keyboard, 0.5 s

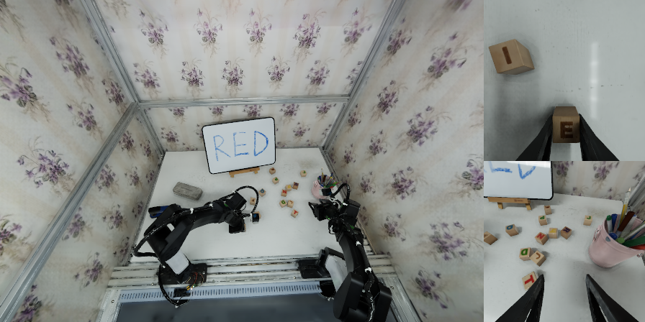R 360 794 419, -27 51 82, 95 1 30, 53. L 1 885 330, 40 92 0, 4 -1 -100, 29. Camera 910, 0 76 66, 100 0 0

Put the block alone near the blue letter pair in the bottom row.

R> x1 L> x29
